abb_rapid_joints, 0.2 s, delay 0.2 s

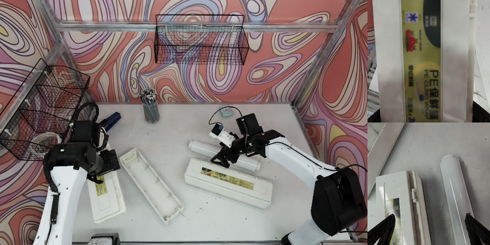R joints 22 94 69 -34 -27 -28, 343 -83 138, 26 60 -76, 86 -50 -10, 93. L joints 2 65 75 -80 -8 -20, 223 337 228, 33 15 -93, 41 -91 0, 88. Camera -114 56 880, 64 0 -77, 0 -100 0
T_ROB_R: MoveAbsJ [22.2,94.1,69.1,-33.9,-26.8,-28.3], vmax, fine, tool0;
T_ROB_R: g_MoveTo 93.4;
T_ROB_L: MoveAbsJ [2.3,65.0,74.9,-79.7,-8.1,-20.0], vmax, fine, tool0;
T_ROB_L: g_MoveTo 87.9;

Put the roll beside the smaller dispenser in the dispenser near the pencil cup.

T_ROB_R: MoveAbsJ [15.0,106.3,85.9,-50.5,-32.9,-43.3], vmax, fine, tool0;
T_ROB_R: g_MoveTo 93.8;
T_ROB_L: MoveAbsJ [2.3,65.0,74.9,-79.5,-8.1,-20.0], vmax, fine, tool0;
T_ROB_L: g_MoveTo 76.4;
